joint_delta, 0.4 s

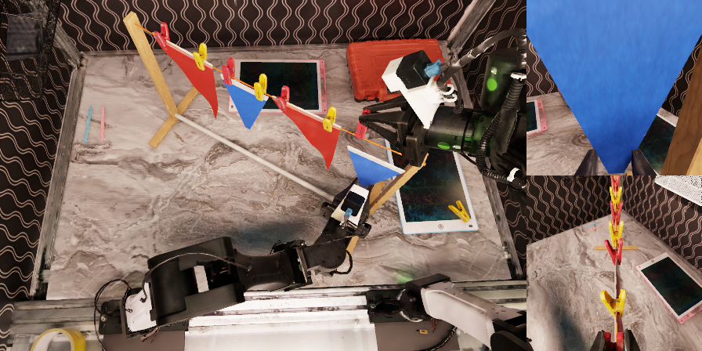R joints 13 71 98 -63 -39 -24, 263 -139 407, 47 75 -46, 84 -54 -1, 14. L joints -78 120 60 63 -44 -2, 229 -179 181, 84 -54 4, -54 -84 8, 27. Camera -7 29 866, 37 -1 -93, -4 -100 -1

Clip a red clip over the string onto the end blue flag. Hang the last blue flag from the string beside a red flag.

R498505512495500499486 L511457501413509461494
